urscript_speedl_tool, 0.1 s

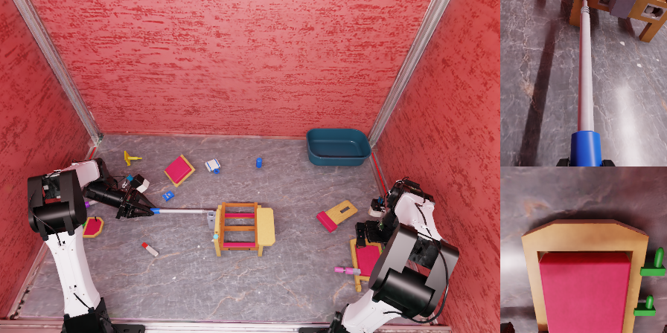R 390 801 352, 0 100 -3, 99 0 -10, 87. L -302 818 476, 88 46 -12, 1 -26 -96, 18. Camera 872, 2 78 63, 100 -2 0

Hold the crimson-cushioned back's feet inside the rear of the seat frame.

speedl(in_tool([0.001, -0.005, 0.018, 0.00, 0.00, 0.00]), a=5) # right
rq_move(1) # right
speedl(in_tool([0.000, 0.000, 0.000, 0.00, 0.00, 0.00]), a=5) # left
rq_move(247) # left
